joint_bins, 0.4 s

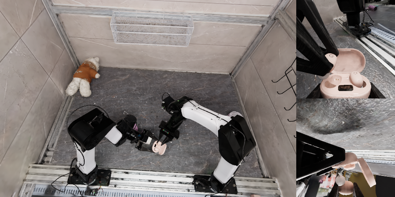R joints 40 105 75 -70 -42 57, 164 -31 112, -52 44 -73, -45 -87 -21, 19. L joints -35 110 27 48 70 44, 157 -3 63, -32 -93 -19, -92 35 -18, 59. Camera -84 40 869, 55 1 -83, 5 -100 3

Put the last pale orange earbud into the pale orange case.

128 140 125 134 121 121 43 128 128 128 128 128 128 133
